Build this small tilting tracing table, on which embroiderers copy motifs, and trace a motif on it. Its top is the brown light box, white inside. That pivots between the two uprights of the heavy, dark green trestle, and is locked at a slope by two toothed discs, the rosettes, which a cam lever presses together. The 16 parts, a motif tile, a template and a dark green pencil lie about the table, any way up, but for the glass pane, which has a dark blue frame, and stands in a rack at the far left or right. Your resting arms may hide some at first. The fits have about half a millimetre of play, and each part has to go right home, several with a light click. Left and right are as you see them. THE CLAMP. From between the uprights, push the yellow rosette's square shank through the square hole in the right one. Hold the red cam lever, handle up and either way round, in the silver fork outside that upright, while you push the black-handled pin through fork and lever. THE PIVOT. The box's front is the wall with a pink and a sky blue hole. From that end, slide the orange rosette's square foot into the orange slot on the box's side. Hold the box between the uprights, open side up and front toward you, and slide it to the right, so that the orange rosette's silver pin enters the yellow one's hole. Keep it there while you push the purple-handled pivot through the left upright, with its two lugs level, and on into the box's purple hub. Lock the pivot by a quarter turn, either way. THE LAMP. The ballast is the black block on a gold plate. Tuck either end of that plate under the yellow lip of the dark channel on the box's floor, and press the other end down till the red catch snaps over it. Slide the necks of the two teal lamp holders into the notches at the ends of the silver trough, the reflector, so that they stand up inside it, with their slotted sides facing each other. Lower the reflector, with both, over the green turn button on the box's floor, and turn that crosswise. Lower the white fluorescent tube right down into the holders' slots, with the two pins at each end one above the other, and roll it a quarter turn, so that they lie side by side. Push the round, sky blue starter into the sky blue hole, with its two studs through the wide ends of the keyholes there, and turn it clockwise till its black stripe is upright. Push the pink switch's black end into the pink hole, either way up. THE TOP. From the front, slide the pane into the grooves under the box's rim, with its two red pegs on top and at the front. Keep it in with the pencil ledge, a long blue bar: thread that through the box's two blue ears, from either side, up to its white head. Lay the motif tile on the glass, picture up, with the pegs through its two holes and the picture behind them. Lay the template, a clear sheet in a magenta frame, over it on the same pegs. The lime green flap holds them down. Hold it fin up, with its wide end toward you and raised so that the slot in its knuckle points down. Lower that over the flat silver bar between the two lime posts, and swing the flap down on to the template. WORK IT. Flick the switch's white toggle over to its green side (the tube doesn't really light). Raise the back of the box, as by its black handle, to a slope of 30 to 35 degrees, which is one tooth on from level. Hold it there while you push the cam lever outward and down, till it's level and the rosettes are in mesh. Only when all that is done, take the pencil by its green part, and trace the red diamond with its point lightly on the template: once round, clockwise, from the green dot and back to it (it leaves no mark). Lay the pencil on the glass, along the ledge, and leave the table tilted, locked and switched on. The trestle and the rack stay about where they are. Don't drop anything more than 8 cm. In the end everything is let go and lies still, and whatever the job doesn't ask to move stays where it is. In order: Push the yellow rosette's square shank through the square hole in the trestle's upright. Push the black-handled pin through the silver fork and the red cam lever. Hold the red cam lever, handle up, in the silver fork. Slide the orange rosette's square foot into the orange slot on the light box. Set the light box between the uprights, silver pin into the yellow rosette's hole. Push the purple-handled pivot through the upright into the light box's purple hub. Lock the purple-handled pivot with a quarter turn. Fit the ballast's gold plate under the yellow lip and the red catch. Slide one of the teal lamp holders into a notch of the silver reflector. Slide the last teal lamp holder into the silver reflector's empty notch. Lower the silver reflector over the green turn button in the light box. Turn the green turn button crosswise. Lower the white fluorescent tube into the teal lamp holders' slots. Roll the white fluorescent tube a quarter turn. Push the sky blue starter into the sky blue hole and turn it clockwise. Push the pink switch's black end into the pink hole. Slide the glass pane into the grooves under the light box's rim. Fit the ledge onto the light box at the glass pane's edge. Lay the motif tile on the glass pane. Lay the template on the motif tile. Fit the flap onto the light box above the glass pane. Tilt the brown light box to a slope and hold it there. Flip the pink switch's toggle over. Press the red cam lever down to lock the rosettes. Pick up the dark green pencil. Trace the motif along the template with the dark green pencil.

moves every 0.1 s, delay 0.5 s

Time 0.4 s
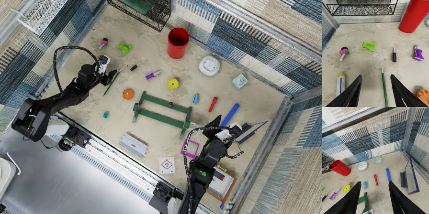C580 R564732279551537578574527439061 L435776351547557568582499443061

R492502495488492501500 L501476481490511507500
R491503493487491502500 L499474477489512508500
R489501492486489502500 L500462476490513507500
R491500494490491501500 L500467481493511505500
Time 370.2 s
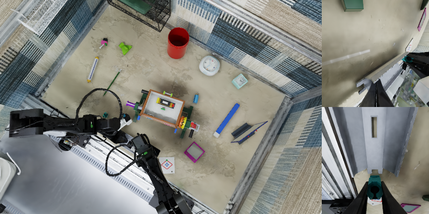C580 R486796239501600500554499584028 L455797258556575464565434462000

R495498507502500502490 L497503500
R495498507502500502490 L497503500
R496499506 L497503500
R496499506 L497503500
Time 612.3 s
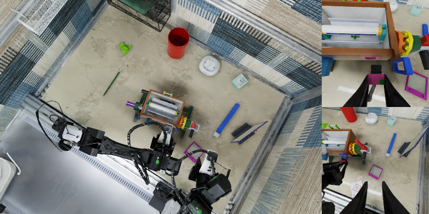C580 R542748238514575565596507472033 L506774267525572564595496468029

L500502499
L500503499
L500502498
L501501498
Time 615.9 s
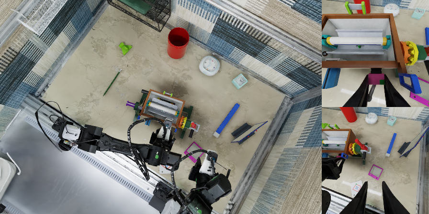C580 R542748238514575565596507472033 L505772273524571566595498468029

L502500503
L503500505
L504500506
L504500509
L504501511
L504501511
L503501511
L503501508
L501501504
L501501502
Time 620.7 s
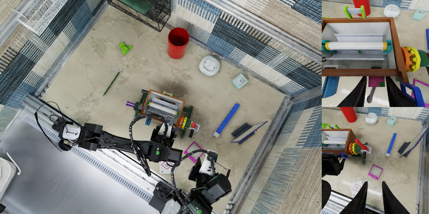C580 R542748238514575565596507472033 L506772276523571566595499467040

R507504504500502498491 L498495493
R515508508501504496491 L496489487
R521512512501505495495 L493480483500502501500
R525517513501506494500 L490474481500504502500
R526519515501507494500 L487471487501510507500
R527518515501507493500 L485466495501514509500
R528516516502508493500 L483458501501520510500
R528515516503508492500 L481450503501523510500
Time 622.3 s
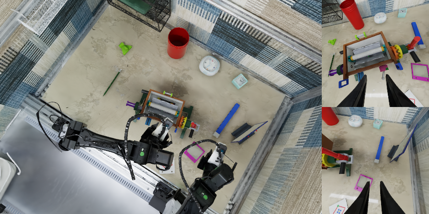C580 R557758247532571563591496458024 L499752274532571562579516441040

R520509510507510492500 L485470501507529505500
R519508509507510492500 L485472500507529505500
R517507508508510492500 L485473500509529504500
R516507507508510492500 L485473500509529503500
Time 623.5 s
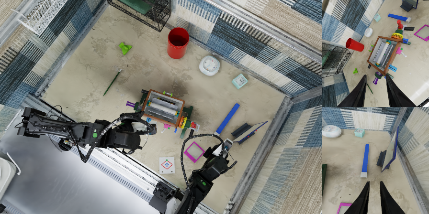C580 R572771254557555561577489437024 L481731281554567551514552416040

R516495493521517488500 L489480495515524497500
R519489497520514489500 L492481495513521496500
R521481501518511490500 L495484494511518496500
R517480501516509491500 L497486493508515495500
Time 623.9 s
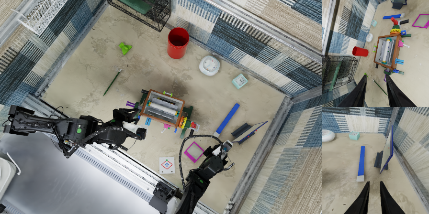C580 R574776254565548559570490430024 L475727282562562548493565425040

R511483498512507493500 L498487493507514495500
R507487497509505494500 L497487493507513494500
R505489495506504496500 L496486494507513494500
R503494495504504497500 L495485494507513494500
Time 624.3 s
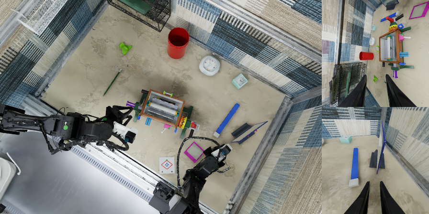C580 R578781253575536555560496420024 L469723284570556545477577441040

R502497494503503498500 L497485494505512494500
R501497494502503499500 L500487492502510494500
R500500495 L502490492500508494500
R500502495 L503491491499506494500
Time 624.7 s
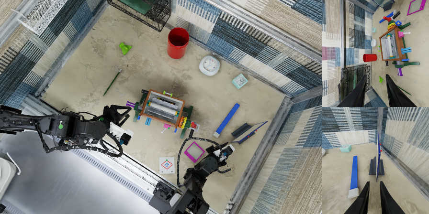C580 R581777254578528555558500418024 L467723284573552544471582451040

R500501497 L503491492498506494500
L503490492497505493500
L502491492497505494500
L502494495498503496500
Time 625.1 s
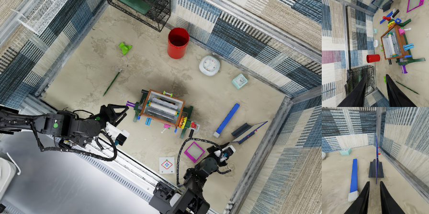C580 R581776254580526555556501417024 L466721285575550544469585457040

L502497497499502498500
L501501498
L500502499
hold
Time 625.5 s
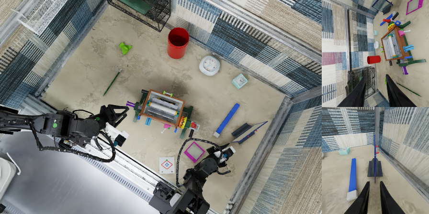C580 R581777253580526553555501417024 L466720284577548542470586458040

hold
hold
hold
hold
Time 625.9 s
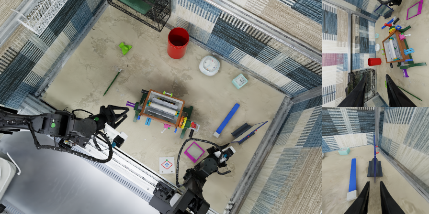C580 R581777253580526553555501417024 L466719282580546539471586458040

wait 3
R508504506
R516506510
R518506513
R518501517
R514497517503498497500
R513498516502498498500
R512499514502498498500
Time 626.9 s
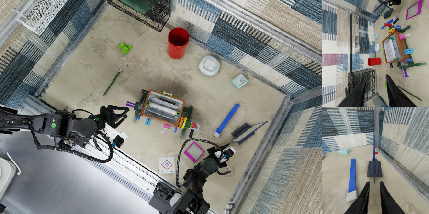C580 R582777253581527552554501416024 L466719282580546539471586458040

R509497511502498498500
R508499510501498498500
R507500510501497498500
R509500512500497498500
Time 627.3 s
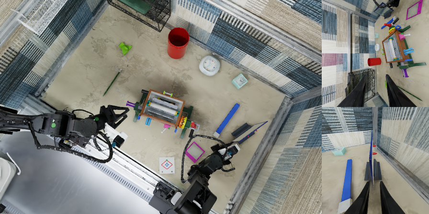C580 R588780256581528551553501415024 L466719282580546539471586458040

R509500512
R507499511
R505500509
R503500507
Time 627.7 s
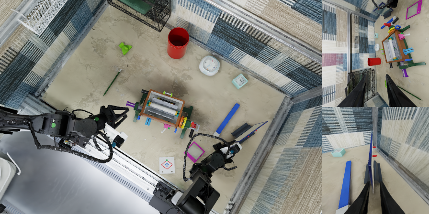C580 R590780257581527551553502415024 L466719282580546539471586458040

R503500507
R502499507
R502499507
R502499505
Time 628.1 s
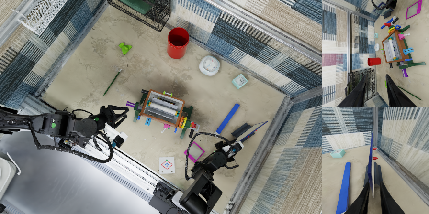C580 R592780258581526552554501416024 L466719282579546539471586457040

R501499503
R500500502
hold
hold
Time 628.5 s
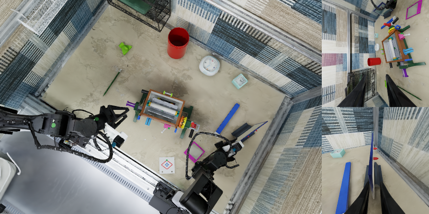C580 R592780259581526552554501416024 L466719282579546539471586457040

hold
R500500500501501501477
R500500500500501501477
R500500500500500501493
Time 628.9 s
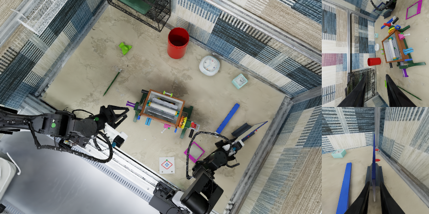C580 R592780260581525553555501417024 L466719282579546539471586457040

hold
hold
hold
hold
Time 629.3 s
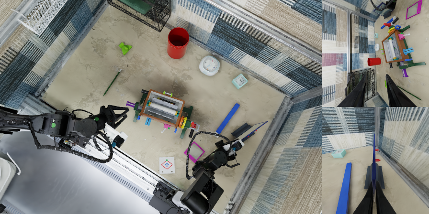C580 R592780260580525554555501417006 L466719282579546539471586457040

hold
hold
hold
hold
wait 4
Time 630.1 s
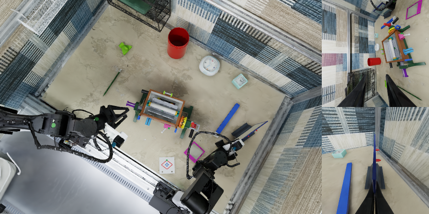C580 R592780260580526554556501417004 L466719282579546539471586457040

R499494499 L512506506500500500483
R499487499 L525513512500500500483
R500483500 L531517513500501500491
R501473501 L526516507
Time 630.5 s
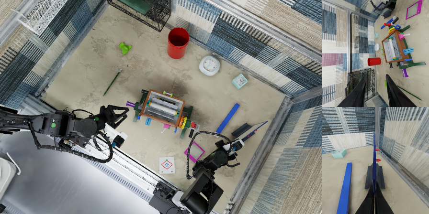C580 R592780260580526554556501417004 L466719282579546539471586457040

R503462502503501497498 L516510499500504499500
R502449506503499495498 L509502496500504498500
R501441511503496493498 L506502497500503499500
R500444513502495493498 L504505498
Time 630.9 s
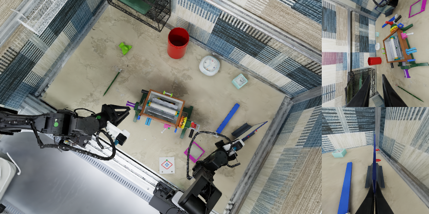C580 R592779260579529553556500417004 L470721286578546542472586457024

R492453519499489491498 L504505498
R485461525496484490498 L503506498
R478464530495480488498 L502504499
R474459533496477486498 L502503500
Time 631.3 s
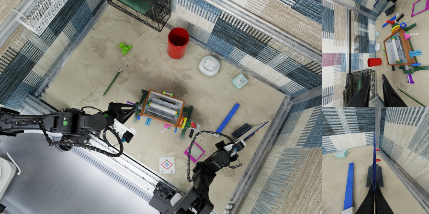C580 R591770259579530553556500417004 L473722287579546541473586457024

R473454533498476483498 L501502501
R473451532500476482498 L501502501
R471452531501476481498
R470453530501476480498
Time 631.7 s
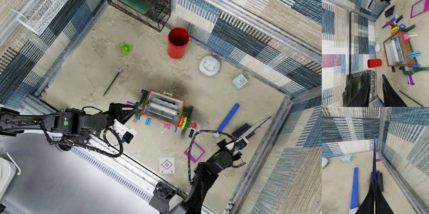C580 R589762262575530559562496422004 L474723286580546539472586457024

R468454529502476480498
R467453529503476479498
R466454528504476479498
R465455528504476479498
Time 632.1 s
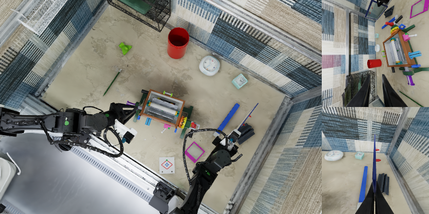C580 R580756269563529572577485438004 L474723286580546539471586457024

R464456526505476480498
R463457526506475480498
R462458524507475480498
R461459524508475480498
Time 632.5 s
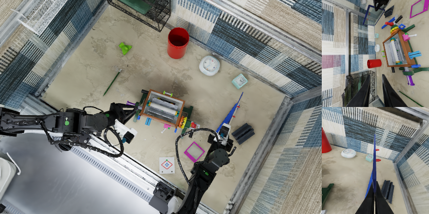C580 R571751275549527583587474457004 L474723286580546539471586458024

R459461523508475480498
R459462523509475480498
R459465521509475481498
R459468521509475481498
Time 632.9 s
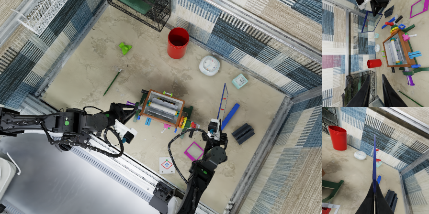C580 R561748281532525591590463478004 L474723286580546539471586458024

R458472520509475482498
R458476519509474483498
R457478517510474484498
R457478517511474484498
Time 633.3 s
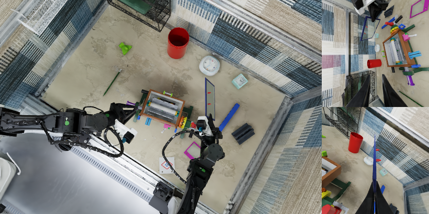C580 R548743287511521597587451501004 L474723286580546539471586458024

R456478515512474484498
R456476514514474484498
R456476512515474485498
R456476511516474485498
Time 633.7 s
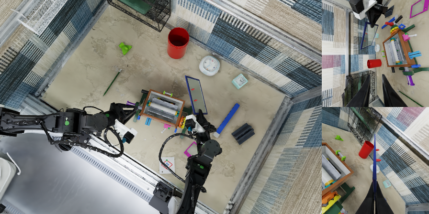C580 R538742291493519598580443517004 L474723286580546539471586458024

R455477510517474486498
R454477509518474486498
R455479507518475487498
R458479506518476488498
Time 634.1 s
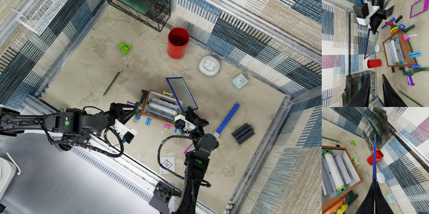C580 R526742294472519594569436533004 L474723286580546539471586458024

R466480505516481490498
R472481506515484492498
R476482506514487494498
R478484507513489495498
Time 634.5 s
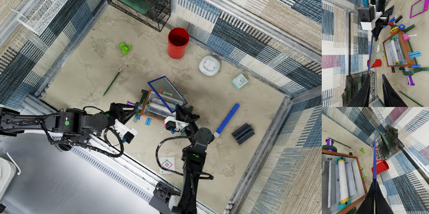C580 R514742296453517586554428543004 L474723286580546539471586458024

R480484506512490495498
R482484506512492496498
R484483506512492496498
R485484507511493496498
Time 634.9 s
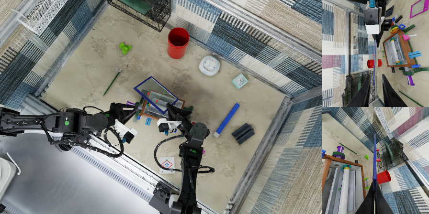C580 R505741296440514579542422546004 L474723286580546539471586458024

R485485507511493496498
R487485506510493497498
R489485505510494497498
R492486504509495498498
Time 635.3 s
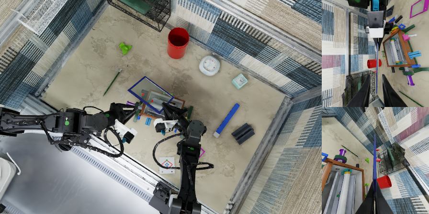C580 R500741297435513575537419546004 L474723286580546539471586458024

R493485504509496498498
R493485504509496498498
R493486504509496498498
R494487503508497498498
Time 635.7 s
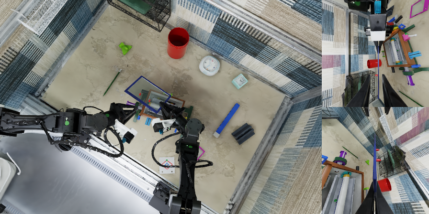C580 R497741298433513573534418546004 L474723286580546539471586458024

R496491502505498499498
R499495501503499499498
R500498501
hold
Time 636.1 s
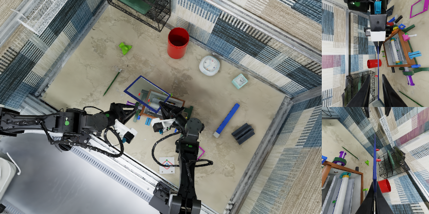C580 R496740299431511572533417544004 L474723286580546539471586458024

R501502500
R501502500
R501502500
R501502500
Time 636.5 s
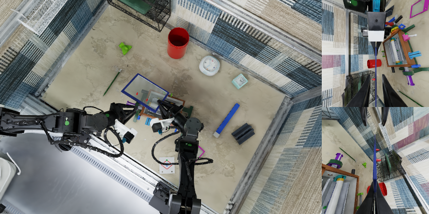C580 R495737299430508571531414540004 L474723286580546539471586457024

R501502500
R501502500
R501502500
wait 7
L503504506
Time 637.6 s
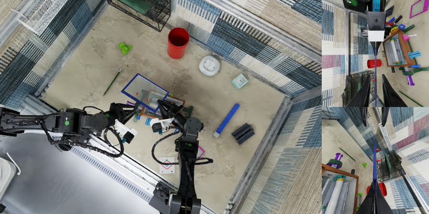C580 R495737299430508571531414541004 L474723286580546539471586457024

L506507511500500499500
L507508512
L511508508
L513505504501503498500
L513503503502503497500
L512503502502503497500
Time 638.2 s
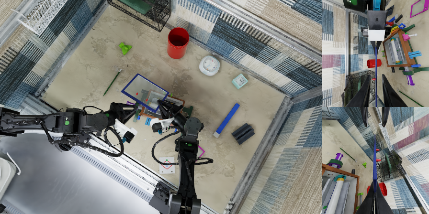C580 R495737299430508571531414541004 L474724288579547540472585456024

L510502502502502497500
L510501502501502498500
L510501502
L510501502
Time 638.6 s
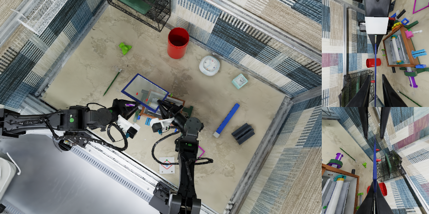C580 R495737299430508571531414541004 L477727291578547540471585456024

L508499501501502498500
L505496500502502497500
L504495500502502497500
L503496499501502497500
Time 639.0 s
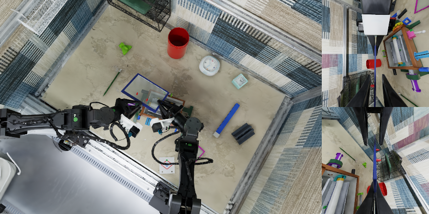C580 R495737299430508571531414541004 L479729292579547540472585456024

L503497499
L502498499
L501498500
hold
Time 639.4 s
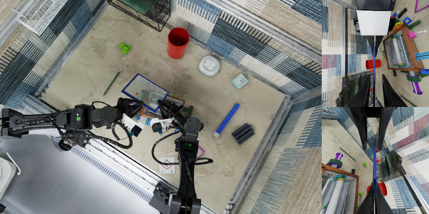C580 R495737299430508571531414541004 L480729292579547540472585456024

L500498500
L500498500
hold
hold
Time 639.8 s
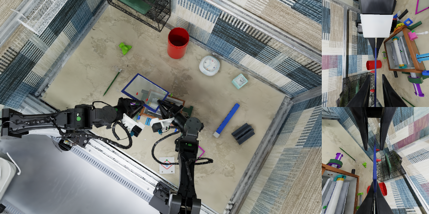C580 R495737299430508571531414541004 L481729292580546539472586457024

hold
hold
hold
hold
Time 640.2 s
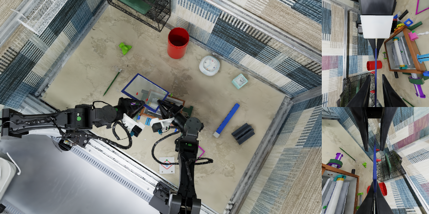C580 R495737299430508571531414541004 L481729292580545539472586458024

hold
hold
hold
hold
L500500500500500501476
L500500500500500501476
L500500500500500501492
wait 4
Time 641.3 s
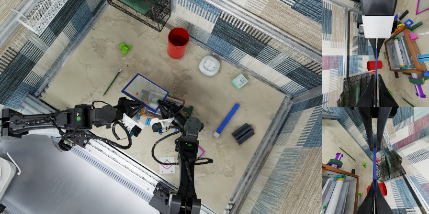C580 R495737299430508571531414541004 L481728292581545539472586458003

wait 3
R500500500500500500514
R500500500500500500510
R500500500500500500507
L502496500
L502497500
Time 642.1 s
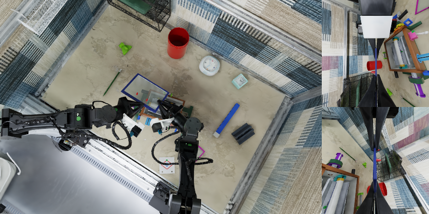C580 R495737299430508571531414541004 L481728292580545539472586458003

L502497500
L502497500
L502497500
L502497500
